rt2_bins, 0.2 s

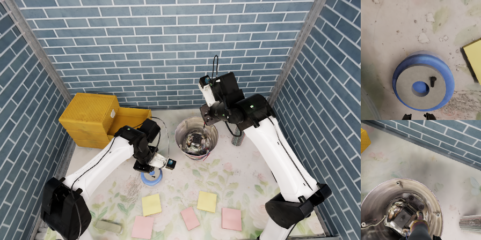R 405 -121 361, 69 18 -70, 37 -92 13, 22. L 306 103 142, 7 -14 -99, -94 32 -11, 15. Camera -57 -2 861, 65 -2 -76, -5 -100 -1

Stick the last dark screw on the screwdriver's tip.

0 128 128 128 128 128 128 255 130 130 125 137 131 123 212
